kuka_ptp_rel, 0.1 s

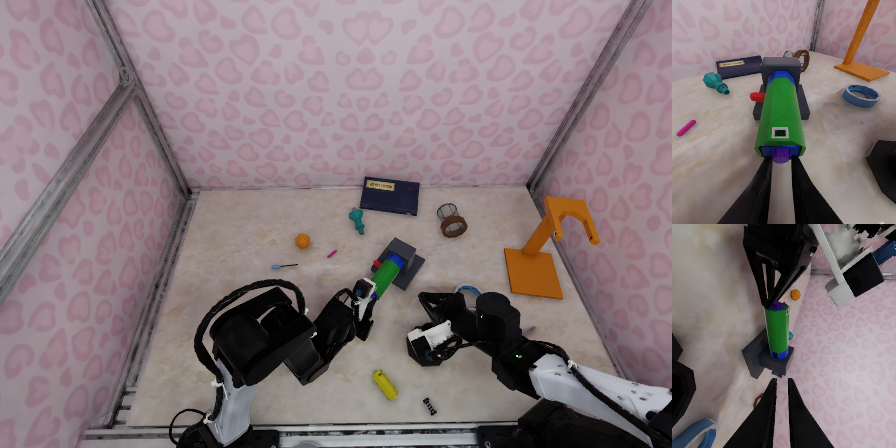R joints 30 63 14 26 -8 -100, 275 -118 126, 72 58 -38, 22 33 92, 12. L joints -48 113 28 66 -10 -3, 311 1 53, 75 -58 -32, -61 -79 0, 21. Camera -108 85 871, 63 -1 -78, -1 -100 0

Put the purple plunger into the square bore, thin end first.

R: GRIP(11.5)
L: PTP_REL {A1 0.02, A2 -0.06, A3 -0.02, A4 -0.06, A5 0.02, A6 0.01}
L: GRIP(20.6)
